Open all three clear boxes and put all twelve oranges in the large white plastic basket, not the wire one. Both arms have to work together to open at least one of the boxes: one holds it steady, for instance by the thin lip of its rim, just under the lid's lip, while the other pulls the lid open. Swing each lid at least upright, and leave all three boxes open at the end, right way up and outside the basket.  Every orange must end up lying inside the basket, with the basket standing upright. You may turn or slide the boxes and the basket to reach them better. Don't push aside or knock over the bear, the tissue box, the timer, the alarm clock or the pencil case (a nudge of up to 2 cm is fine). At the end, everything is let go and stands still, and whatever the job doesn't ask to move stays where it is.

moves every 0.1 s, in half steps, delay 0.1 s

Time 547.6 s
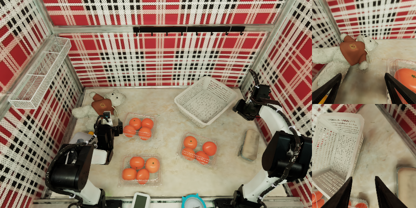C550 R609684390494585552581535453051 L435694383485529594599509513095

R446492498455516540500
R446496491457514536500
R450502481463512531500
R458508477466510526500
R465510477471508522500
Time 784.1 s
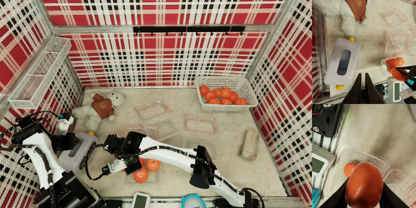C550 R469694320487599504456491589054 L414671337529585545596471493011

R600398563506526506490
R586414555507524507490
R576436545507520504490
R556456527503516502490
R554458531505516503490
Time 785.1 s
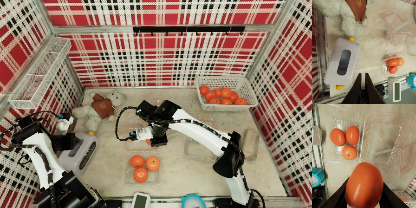C550 R497676343487599509483488598054 L414671337529585545596471493011

R567456547510516507490
R557460537509514504490
R555456541513514506490
R554458545513512506490
R562454551514514507490
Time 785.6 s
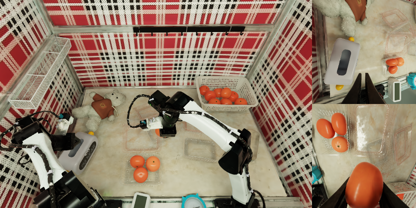C550 R507673352488599512493487599054 L414671337529585545596471493011

R552458541514512507490
R553458542514512507490
R551462546516512508490
R558462553516512508490
R550464545514510507490
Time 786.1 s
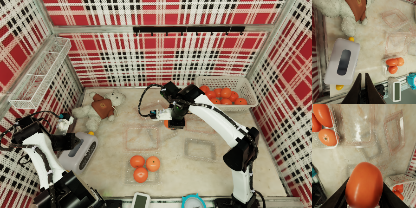C550 R519670363488598516504484599054 L414671337529585545596471493011

R547464548517512507490
R546464550519510508490
R551462560522512510490
R544462550521510509490
R545464551522512507490
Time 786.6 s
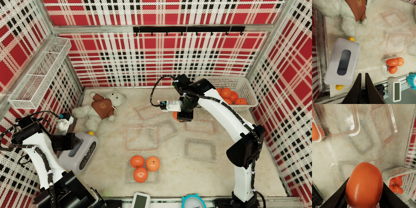C550 R529669373488597521513481597054 L414671337529585545596471493011

R544466553522512507490
R552468563522514507490
R541470551520510506490
R544474557521512504490
R540478562523512505490
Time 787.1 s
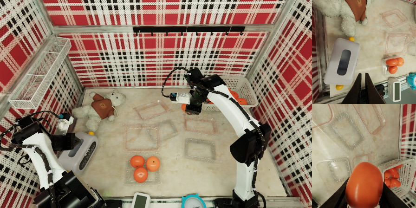C550 R541668384489595528524475594054 L414671337529585545596471493011

R548482572523514505490
R539486561519512503490
R539494564519512503490
R538496570519512503490
R545498580522514503490
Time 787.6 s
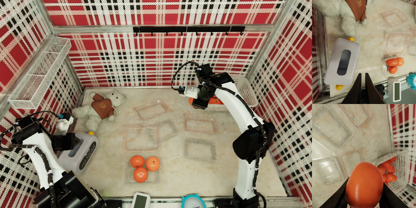C550 R550668393490593534532470590054 L414671337529585545596471493011

R537496567519512503490
R540494570519512503490
R540492574522512503490
R546492583524514504490
R537492567522512503490
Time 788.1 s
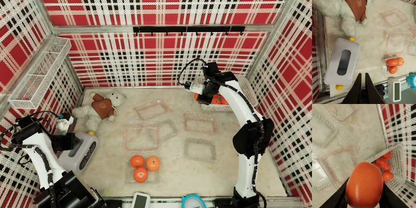C550 R560671404492591540540466585054 L414671337529585545596471493011

R539494569522512503490
R538492573524512504490
R546496583526516505490
R539494571523514505490
R541494572523514505490
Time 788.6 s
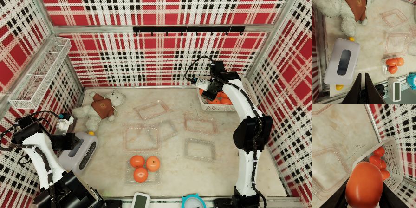C550 R571676416496588547548461578054 L414671337529585545596471493011

R539490576524514507490
R544492586528516509490
R535492571524516507490
R536496569525516509490
R535496574527516510490
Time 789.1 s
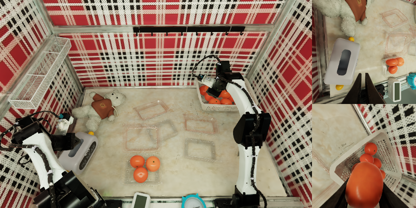C550 R580679425498585552555457572053 L414671337529585545596471493011

R544496586531518511490
R535492574527516510490
R535502574527516510490
R531504573527516510490
R531510580530518513490
